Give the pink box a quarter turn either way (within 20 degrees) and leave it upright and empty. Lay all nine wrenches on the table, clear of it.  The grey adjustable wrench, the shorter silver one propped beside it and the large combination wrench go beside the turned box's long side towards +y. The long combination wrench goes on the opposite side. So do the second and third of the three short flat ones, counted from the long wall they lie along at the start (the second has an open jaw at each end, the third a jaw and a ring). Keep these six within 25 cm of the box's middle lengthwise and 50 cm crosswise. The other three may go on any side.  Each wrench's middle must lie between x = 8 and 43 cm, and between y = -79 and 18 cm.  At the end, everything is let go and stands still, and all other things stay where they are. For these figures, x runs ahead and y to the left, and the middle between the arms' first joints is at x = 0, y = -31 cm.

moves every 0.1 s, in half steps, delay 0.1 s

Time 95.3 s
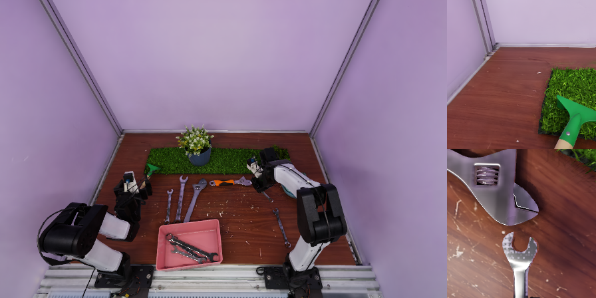C550 R537712370483595525587503549010 L397694369473514595596512526093

R527494564519504507491
R514500555519502507491
R513506552519502507491
R513504548519502507491
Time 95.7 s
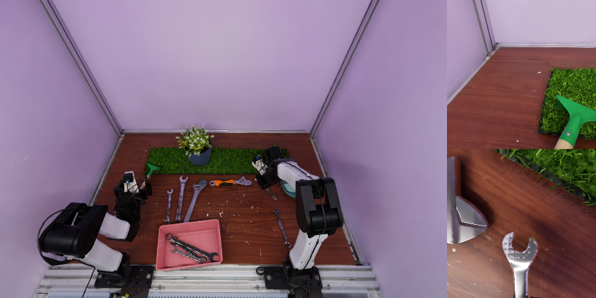C550 R541716375484595527588502547010 L397694369473514595596512526093

R508502540519500507491
R504500531517500507491
R501502524515500508492
R499504520513500508491
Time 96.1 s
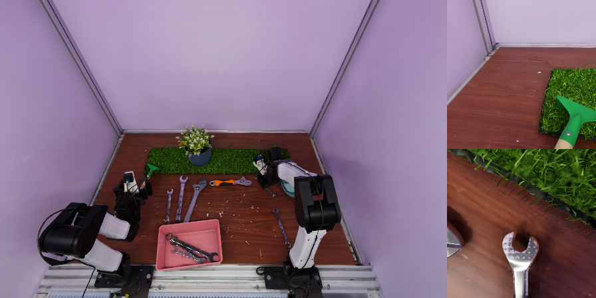C550 R542719377484594529588501547010 L397694369473514595596512526093

R499504520513500508491
R499504518513500508491
R500506516511500506491
R501506510507500505491
